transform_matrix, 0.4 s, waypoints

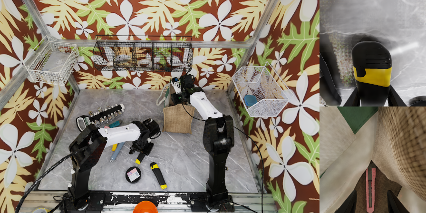R 531 -153 156, 56 27 -79, 43 -90 0, 43. L 248 33 13, -1 0 -100, -40 -92 0, 37. Camera -120 -56 886, 63 0 -78, 1 -100 0
right matrix: 0.707 0.433 0.559 0.531 0.342 -0.902 0.265 -0.153 0.619 0.004 -0.785 0.156; gripper: 0.043
left matrix: 0.916 -0.400 -0.009 0.248 -0.400 -0.917 0.004 0.033 -0.010 0.000 -1.000 0.013; gripper: 0.037

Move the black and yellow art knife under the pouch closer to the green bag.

right matrix: 0.682 0.360 0.637 0.509 0.255 -0.933 0.254 -0.161 0.686 -0.011 -0.728 0.293
left matrix: 0.785 -0.620 -0.005 0.245 -0.620 -0.785 0.015 0.011 -0.013 -0.009 -1.000 0.114; gripper: 0.000
